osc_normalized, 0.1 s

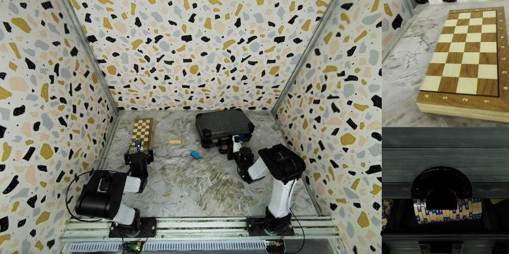R 419 -192 59, 93 18 -31, 18 -98 0, 25. L 352 336 100, 89 32 -32, 29 -95 -15, 98. Camera -136 69 877, 65 -2 -76, -1 -100 2

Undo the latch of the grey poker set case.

[0.000, 0.000, 0.000, 0.000, 0.000, 0.000, 0.69, 0.000, 0.000, 0.000, 0.000, 0.000, 0.000, -1.00]
